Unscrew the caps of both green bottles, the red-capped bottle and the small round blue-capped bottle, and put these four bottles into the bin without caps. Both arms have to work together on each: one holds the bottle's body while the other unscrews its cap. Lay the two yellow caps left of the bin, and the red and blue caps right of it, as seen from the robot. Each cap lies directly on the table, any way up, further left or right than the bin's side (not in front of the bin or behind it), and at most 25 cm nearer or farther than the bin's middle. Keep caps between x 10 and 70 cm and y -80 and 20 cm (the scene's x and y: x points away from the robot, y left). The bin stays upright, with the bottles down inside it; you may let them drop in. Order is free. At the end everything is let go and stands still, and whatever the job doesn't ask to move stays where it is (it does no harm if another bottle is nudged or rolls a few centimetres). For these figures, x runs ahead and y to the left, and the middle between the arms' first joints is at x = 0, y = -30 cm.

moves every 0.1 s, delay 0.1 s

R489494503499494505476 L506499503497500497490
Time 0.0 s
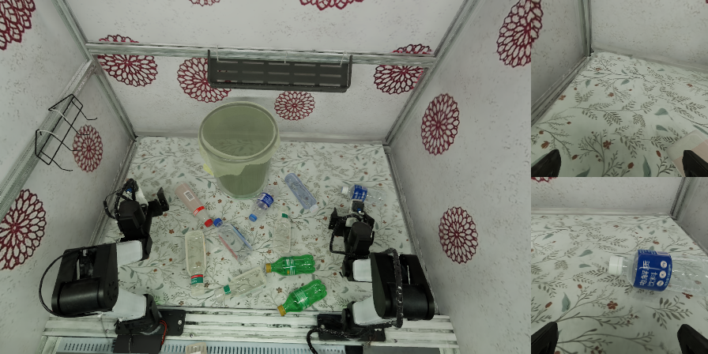C556 R579722363515531594599496485095 L399712377482526595598493520094

R477489505499488509476 L511498506494500495490
R462478507497480517488 L517494509490498491494
R451469509497475522500 L522490510488497488500
R443467505493471527500 L522492506483495486500
R438474498488468529500 L519499501478493485500
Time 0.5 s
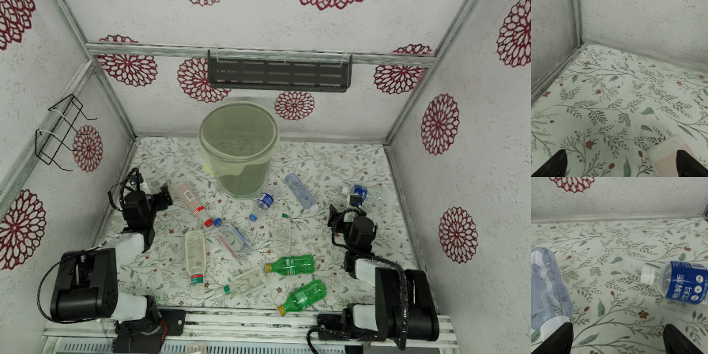C556 R567713366490532594599513506071 L407708382486537592597486520084

R438479490482467530500 L516507495473491484500
R438479486479466531500 L515510491470490483500
R440475481477466532500 L514515487467489482500
R441472477475467532500 L515522485463488482500
R443473473471467531500 L518529482460487482500
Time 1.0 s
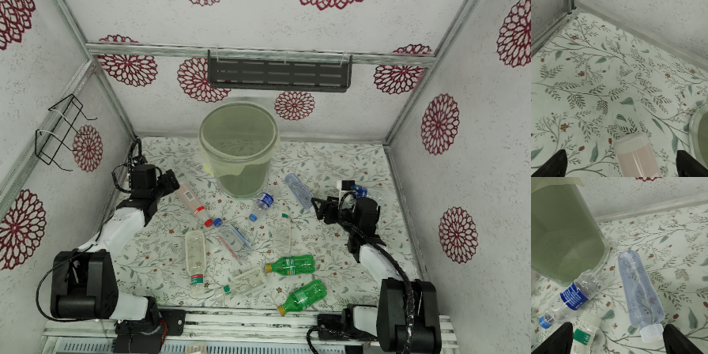C556 R547703365444535575579551536071 L413705387488563577591475534084

R444474470468467530500 L523530479458487482500
R445474466465468529500 L529530476457487484500
R447471463464469527500 L533528474457487485500
R455471465466473523500 L533527471460489488500
R462472467469476520500 L531524468463490491500
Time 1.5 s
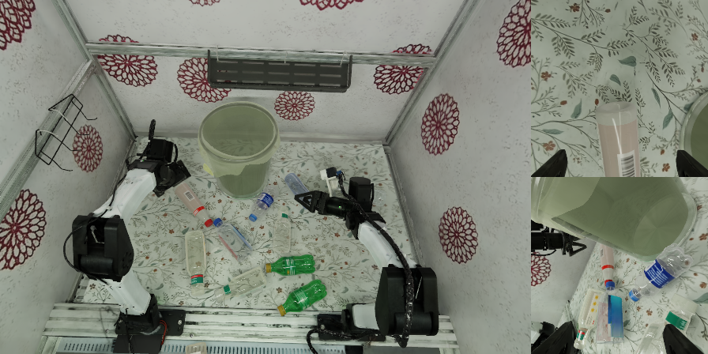C556 R528692358412530536542584533071 L424713388494591541581480555084

R476481475477484514500 L519517468472492495500
R486488482485490509500 L510510472481495497500
R494492489491494505500 L502505476488496499500
R495493493495496503500 L500503483492497499500
R496493496498496503500 L500502488494498500500
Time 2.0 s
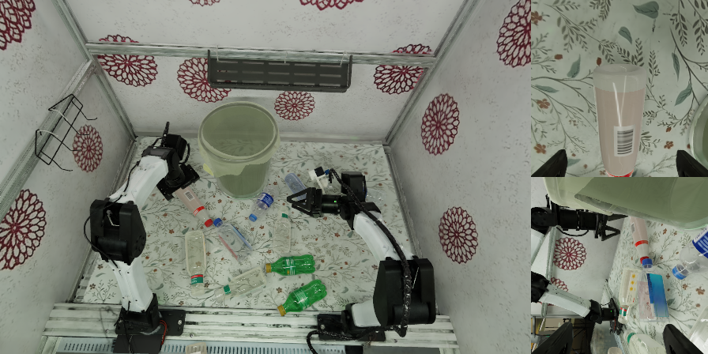C556 R523689353406526521530593520071 L428718382496598522577489563084

R496493497499497502500 L501501490495499500500
R496494498500497502500 L501501493496499500500
R497496498 L501501496
R499498499 L501501498
L501502499
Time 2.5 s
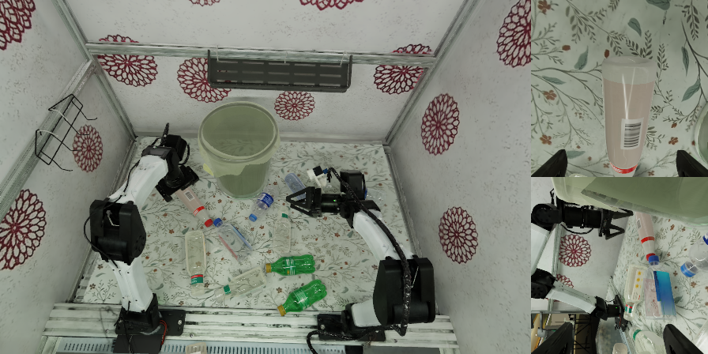C556 R521688352404524518527594520071 L428717379496598518576491565084

hold
hold
hold
hold
hold
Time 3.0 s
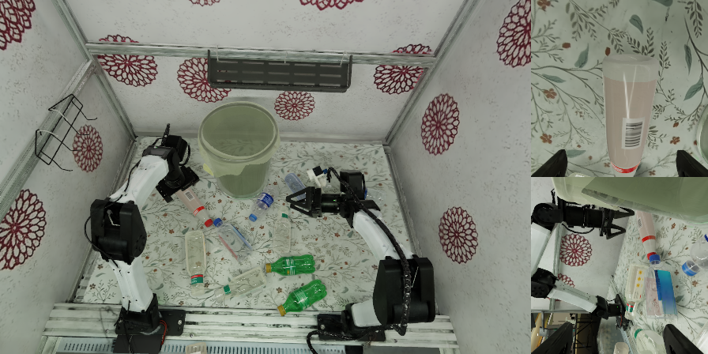C556 R521687352404524518527594520071 L428718379496598517576492565084

hold
L502506503
L505513504499501500500
L506521505499502499500
L506527505
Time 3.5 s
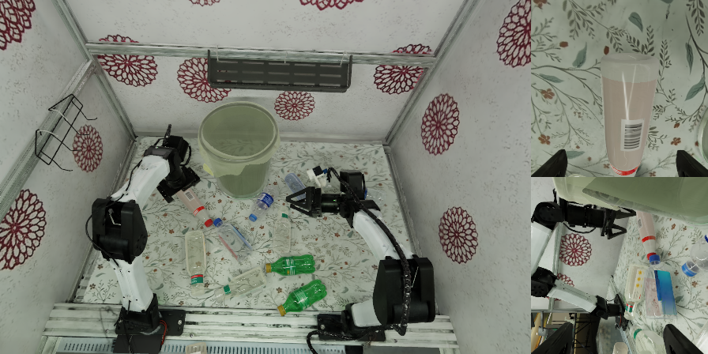C556 R521687352404523518527594521071 L429721380496599516577493564084

L504529505
L502530504
L501529504
L500528504
L500524504
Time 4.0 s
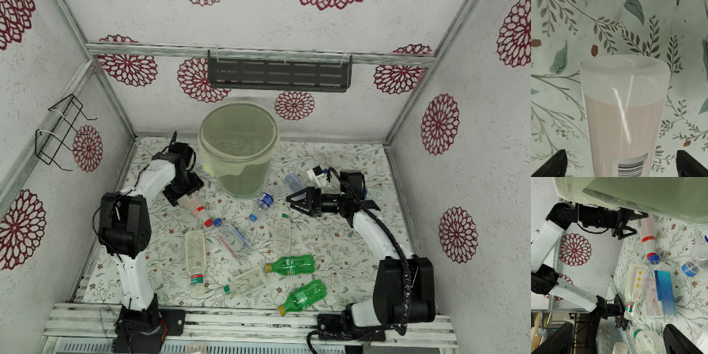C556 R521687352404523518527594521071 L430731381496599515577493564084

L499521504
L499515503
L499509501
L499506499
L498505498
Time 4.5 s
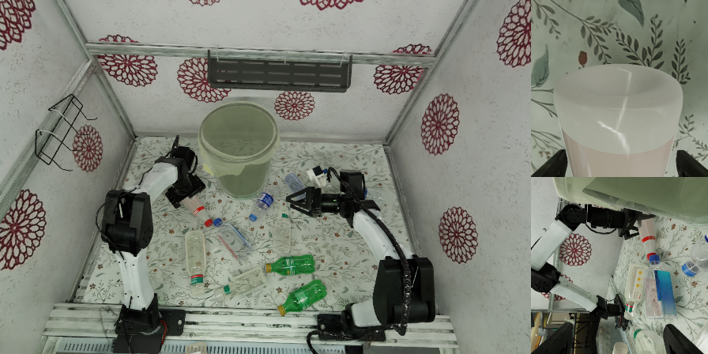C556 R521687352404523518527594521071 L431735382497599517577492563084

L498505497
L498505496
L498504497
L499502498
hold
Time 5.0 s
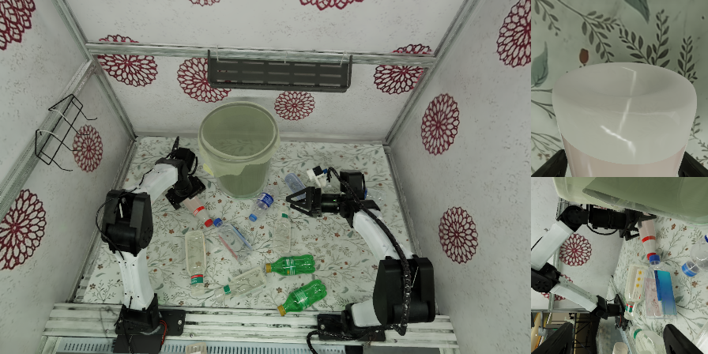C556 R521687352404523518527594521071 L431736382497599516577492563084

hold
hold
hold
hold
L500499500499501500460
L500499500499501500460
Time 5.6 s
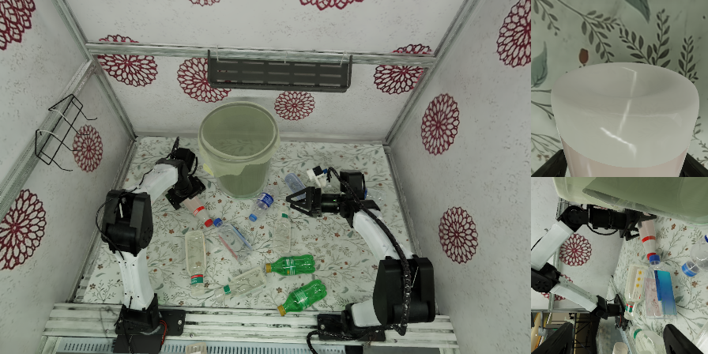C556 R521687352404523518527594521071 L431737382497599516577492563065

L500499500499500500471
L500499501500500500483
L500499502500500500483
L500499502500500500483
hold
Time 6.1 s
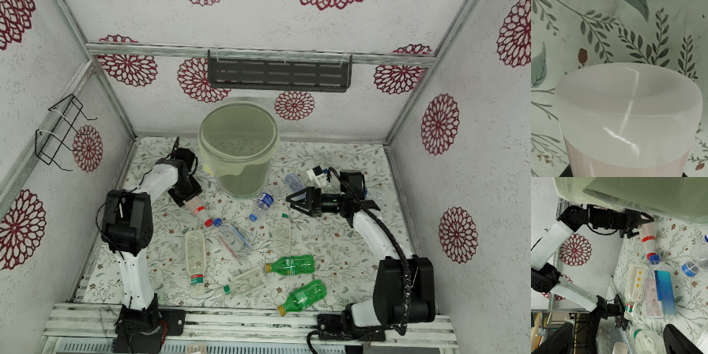C556 R521687352404523518527594521071 L431737382497599516577492563053

hold
L500495500
L500492500
L500481500
L500470499
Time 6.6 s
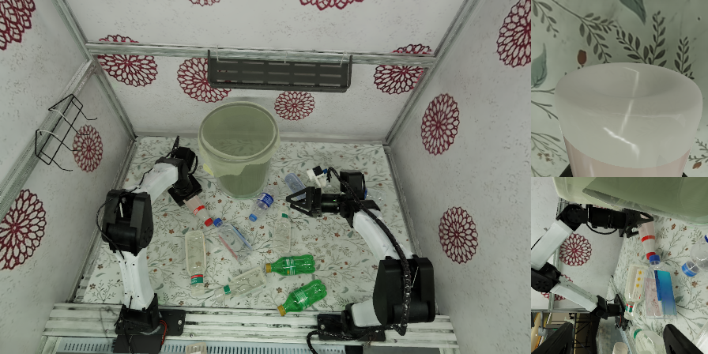C556 R521687352404523518527594521071 L431735382497599516577492563053

L501456497501499499490
L503445493501497498490
R494503501503499499500 L512439485503490494490
R487505502507499499500 L521436478506482490490
R478508504512497499500 L538444468508472485490
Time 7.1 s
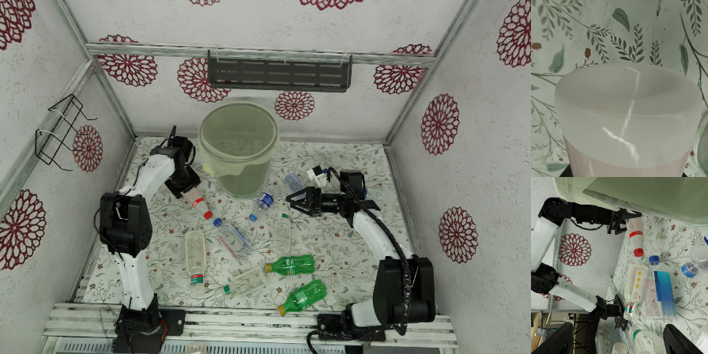C556 R520687353404524518527593524071 L433719381499598517573489567053

R472511503515496499500 L553453464509464481490
R470514504516496499500 L563471463506459478490
R470514505518497499500 L566482469505455476490
R473511505517498499500 L559490480502457477490
R477509505516499499500 L551493486500460478490
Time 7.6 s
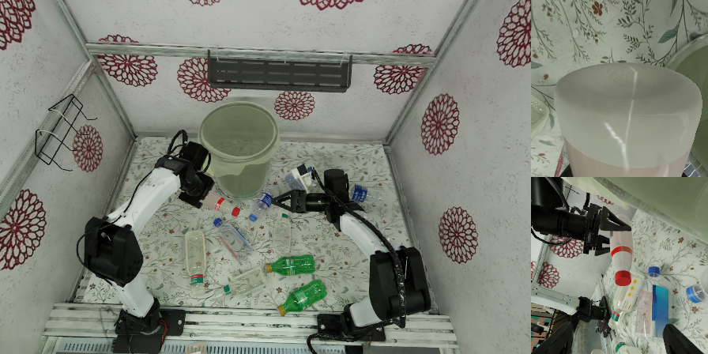C556 R508691354404522515527586544071 L456709365511596524537473589053

R487506504511500499500 L531492496501470483490
R494506502507501500500 L515491500502480489490
R499506500503501500500 L504490502503487493490
R499507499 L501490501504492495490
R499507498 L500490500504495496490
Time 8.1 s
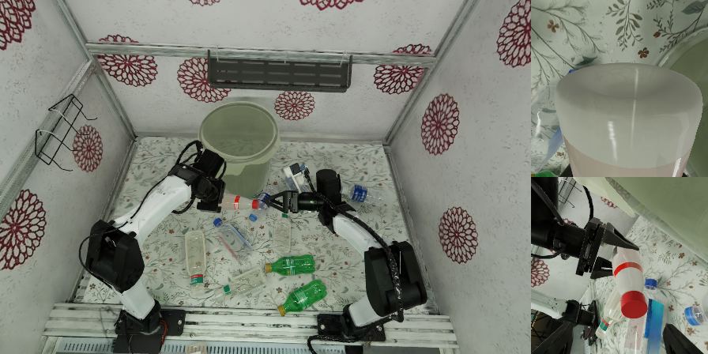C556 R505691356404520517527581553071 L464709363516595526513472595053

R499508497 L500490500503497497490
R499507497 L500491500503498498490
R499505498 L500496501
R499502499
hold
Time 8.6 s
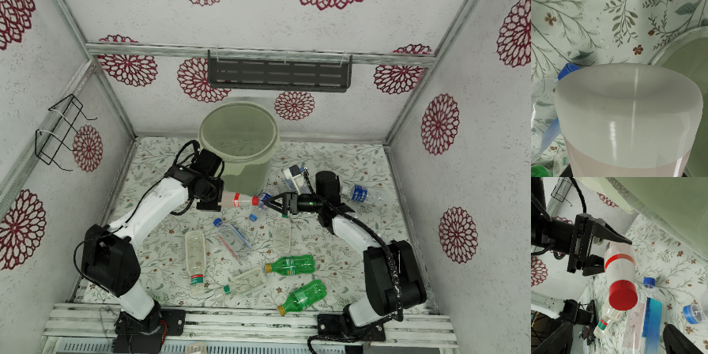C556 R505693355404521518527581552071 L464707364518594529509469595053

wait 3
R497501500500500500500
R494502501501499499500
R490503502502499499500
R487504504504499499500
R485501506506500500500
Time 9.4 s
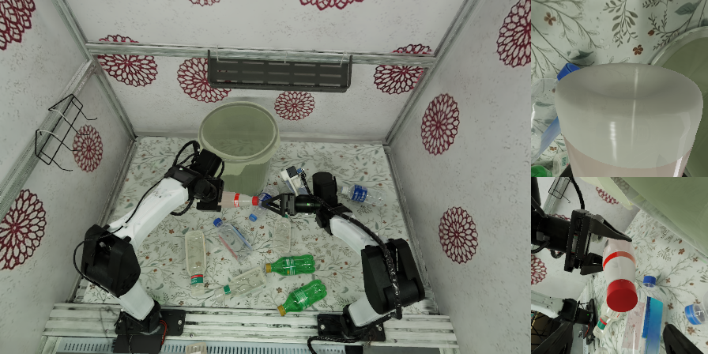C556 R502696355404523516528581552071 L464707363518594529509469595053

R484499508507500500500
R484497509508500500500
R485496509508500500500
R486493510508500501500
R488492510508500501500
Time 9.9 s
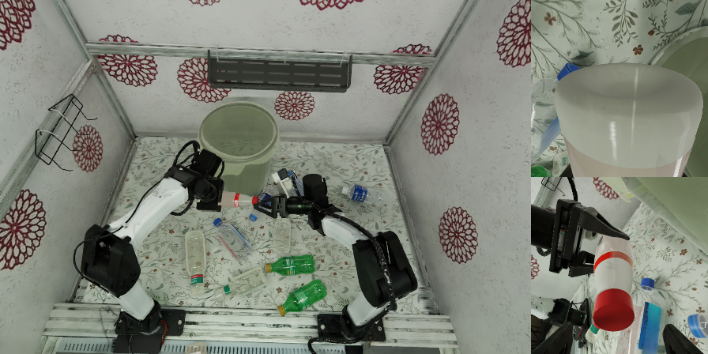C556 R496698355404523515528578556071 L464707363518594529509469595053

R492491509507500501500
R495490508506500501500
R497489507505500501500
R498490507505500501500
R498491506505500501500
